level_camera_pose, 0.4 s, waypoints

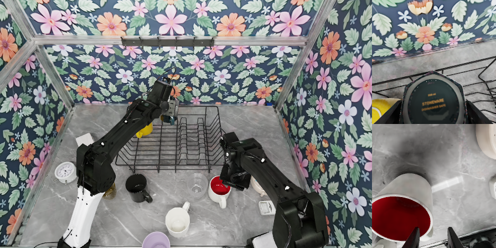R 182 792 342, 3 100 -3, 93 -4 -37, 33. L -77 693 675, 16 64 75, 97 1 -22, 76. Camera 900, 1 78 63, 100 -1 0
R545698335503600497593496463033 L481673419516564575597501478076

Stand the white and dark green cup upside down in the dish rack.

R545704338502600501593498463034 L481681419518561578597499478035
